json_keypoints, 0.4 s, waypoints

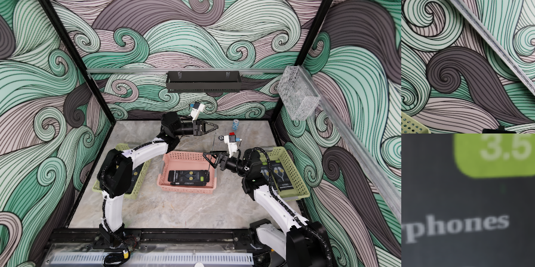R 278 -97 266, 47 88 -4, 59 -34 -73, 88. L 367 -125 340, -6 -99 13, -65 14 75, 58. Camera -133 -66 883, 65 1 -76, 0 -100 -1
{"right": {"points": [222.3, -203.3, 270.8, 246.5, -78.6, 305.7, 310.0, -115.8, 226.0]}, "left": {"points": [373.9, -5.8, 324.2, 342.0, -119.3, 369.0, 392.5, -129.9, 311.0]}}

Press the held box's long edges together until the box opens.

{"right": {"points": [231.0, -213.8, 255.9, 245.2, -92.2, 300.4, 308.4, -113.9, 224.2]}, "left": {"points": [374.6, -5.3, 324.0, 345.3, -119.3, 366.3, 391.4, -128.8, 313.5]}}
